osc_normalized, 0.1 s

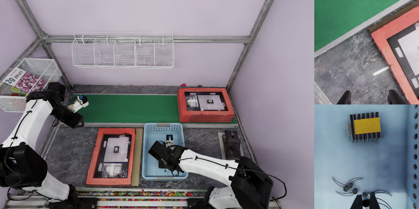R 194 -124 62, 40 -1 -92, 0 -100 1, 7. L 330 322 185, 20 -13 -97, -50 -86 1, 47. Camera -108 -61 873, 63 0 -78, 0 -100 1

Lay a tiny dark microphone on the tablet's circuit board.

[-0.024, -0.023, 0.066, -0.039, 0.024, 0.017, 0.94, 0.000, 0.000, 0.000, 0.000, 0.000, 0.000, -0.03]
